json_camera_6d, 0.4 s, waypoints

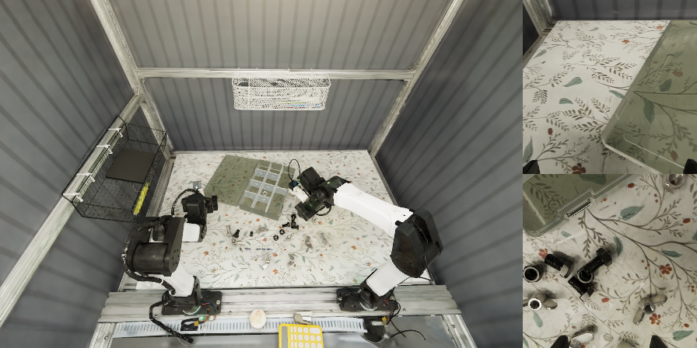R 174 148 859, -14 42 90, 77 -52 37, 52. L -268 101 947, -20 -42 88, 98 -8 19, 94. Camera 877, 0 -64 -77
{"right": {"position": [0.174, 0.148, 0.859], "rotation": [-0.619, -0.743, 0.253, 0.772, -0.519, 0.366], "gripper": 0.052}, "left": {"position": [-0.268, 0.101, 0.947], "rotation": [0.007, -0.903, -0.430, 0.979, -0.082, 0.188], "gripper": 0.094}}

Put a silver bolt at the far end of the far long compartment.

{"right": {"position": [0.268, 0.240, 0.836], "rotation": [-0.325, -0.876, 0.355, 0.939, -0.255, 0.230], "gripper": 0.053}, "left": {"position": [-0.268, 0.101, 0.947], "rotation": [0.006, -0.903, -0.430, 0.979, -0.083, 0.188], "gripper": 0.094}}
